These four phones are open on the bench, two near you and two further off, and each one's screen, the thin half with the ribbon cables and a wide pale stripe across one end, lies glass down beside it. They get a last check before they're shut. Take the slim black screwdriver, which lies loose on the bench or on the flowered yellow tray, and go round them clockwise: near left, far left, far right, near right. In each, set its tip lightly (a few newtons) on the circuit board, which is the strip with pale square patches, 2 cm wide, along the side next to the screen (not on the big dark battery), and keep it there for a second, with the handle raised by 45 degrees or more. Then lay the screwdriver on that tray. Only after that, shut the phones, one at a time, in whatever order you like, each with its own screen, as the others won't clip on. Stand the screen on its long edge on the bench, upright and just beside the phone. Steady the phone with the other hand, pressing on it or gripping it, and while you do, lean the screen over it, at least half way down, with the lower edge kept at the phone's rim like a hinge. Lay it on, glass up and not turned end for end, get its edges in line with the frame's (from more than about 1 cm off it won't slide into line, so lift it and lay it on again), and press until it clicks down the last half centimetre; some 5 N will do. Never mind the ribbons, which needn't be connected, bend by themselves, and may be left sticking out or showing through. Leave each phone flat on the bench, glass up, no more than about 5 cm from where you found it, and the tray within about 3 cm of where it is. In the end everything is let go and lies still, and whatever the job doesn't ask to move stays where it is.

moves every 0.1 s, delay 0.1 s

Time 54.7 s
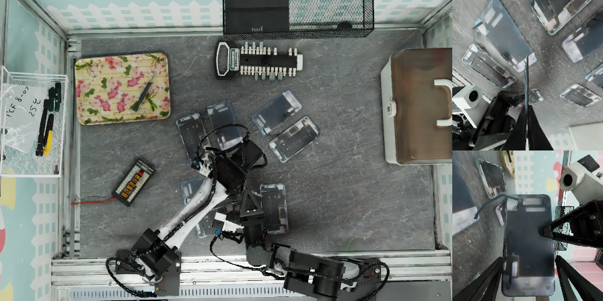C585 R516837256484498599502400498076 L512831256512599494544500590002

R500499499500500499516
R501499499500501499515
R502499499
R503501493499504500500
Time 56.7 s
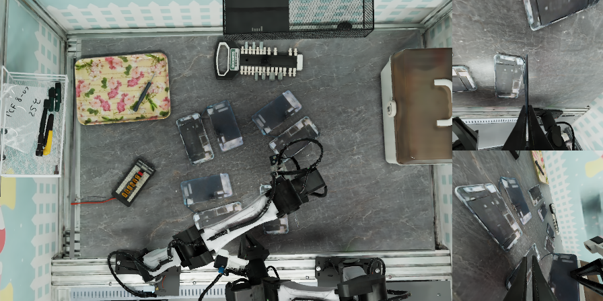C585 R515843225476548585533422553002 L552833245522597495595480522002

R537530497479525502500 L520521492500517503498
R536530501488519495500 L504526493498510506498
R534530504494513490500 L495528494497506508498
R530525502498507489500 L494522495497504507498
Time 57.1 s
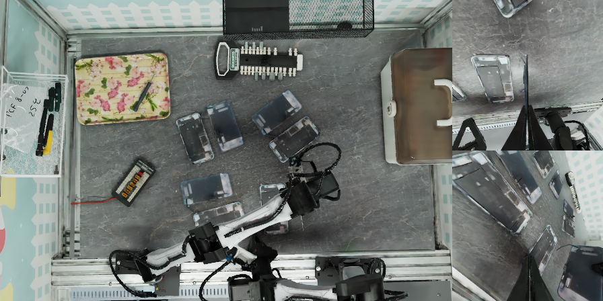C585 R523852224490564577548436560000 L559838243519598492598482507002

R528521503500504489500 L495518497498503505498
R524515503501503491500 L497515498499503504498
R519509503501503493500 L499511499499503502498
R515505503501502495500 L499510499499503502498
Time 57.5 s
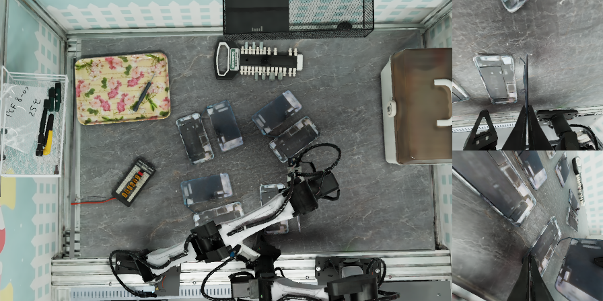C585 R528858224496565576546434559000 L557841243515598490599485506002

R515504503501502495500 L500510499
R514504503501502495500 L500510499
R514504503501502495500 L501509499
R512503503501502495500 L501507500
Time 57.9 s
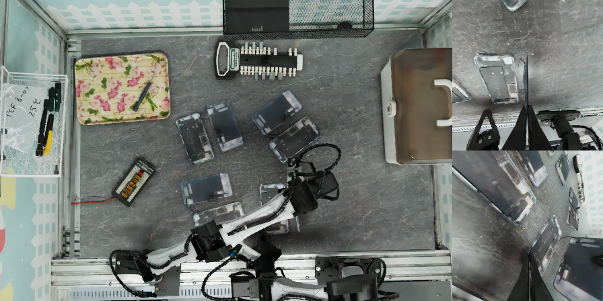C585 R529858224498566575546434559000 L557842242514598489599487505002

R508502502501501497500 L501505500
R505501501 L501503500
R502500501 L502501500
hold
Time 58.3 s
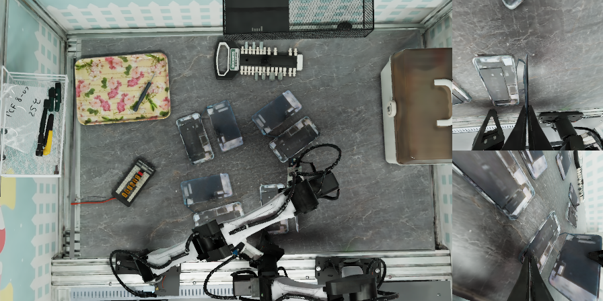C585 R532859224501565576544432558000 L557843242513599489599488504002

hold
hold
hold
hold
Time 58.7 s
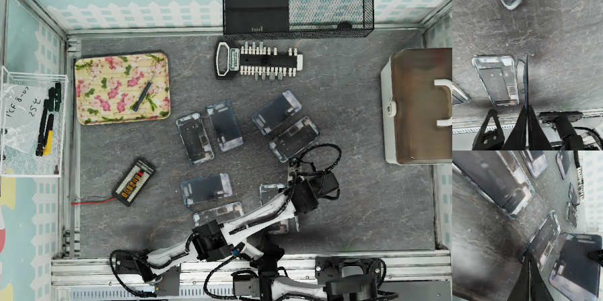C585 R532859224501565576544432558000 L557843242513598489599487504002

hold
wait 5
R501502500501500498500 L494501499500499503498
R502505500501500497500 L488502498500499506498
R503508500500500495500 L486503498500499506498
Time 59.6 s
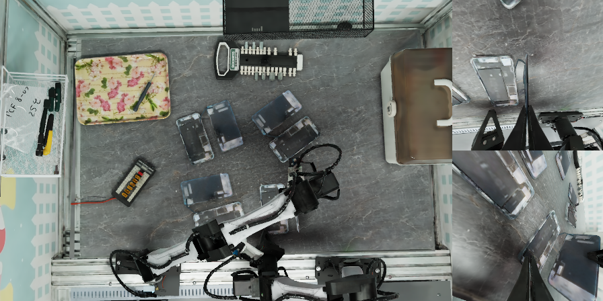C585 R532859224501565576543431558000 L557843242513598489599487504002

R504510500500500495500 L486504497499499507498
R504511498499500495500 L488503498500499506498
R504513497497500495500 L492499500500499504498
R504513495496500496500 L492503500500499504498
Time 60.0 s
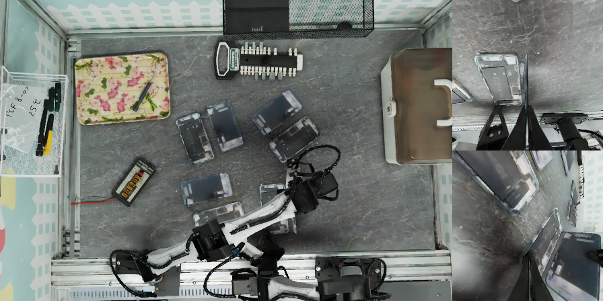C585 R533862225505564577540429557000 L555845241510599487599491504002

R504516492493501497500 L492506500500499505498
R505518490491501497500 L493509500500499505498
R505521488489501497500 L492512500499499506498
R505520488489501497500 L492512500499499506498
